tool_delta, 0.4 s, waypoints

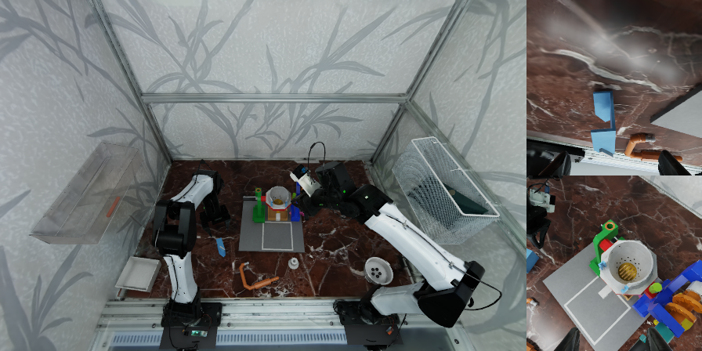R 122 603 406, -49 71 50, 70 -1 71, 49. L -178 809 386, 12 91 -38, 91 5 41, 62. Camera 894, 0 77 64, 100 0 0

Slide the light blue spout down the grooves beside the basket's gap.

R500500500500500499501 L491491509505496498501
